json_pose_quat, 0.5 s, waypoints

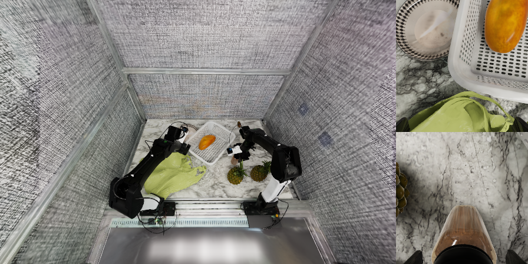R 305 -209 85, -8 24 -97, 98 19 -3, 74. L 331 174 194, 56 -22 -80, -48 -87 -10, 92. Camera -132 79 882, 64 -1 -77, -1 -100 1
{"right": {"position": [0.305, -0.209, 0.085], "rotation": [0.107, -0.632, -0.764, -0.067], "gripper": 0.074}, "left": {"position": [0.331, 0.174, 0.194], "rotation": [0.033, 0.914, -0.253, 0.314], "gripper": 0.092}}

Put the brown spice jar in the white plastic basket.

{"right": {"position": [0.307, -0.204, 0.071], "rotation": [0.112, -0.637, -0.758, -0.081]}, "left": {"position": [0.330, 0.174, 0.194], "rotation": [0.033, 0.915, -0.253, 0.314], "gripper": 0.093}}
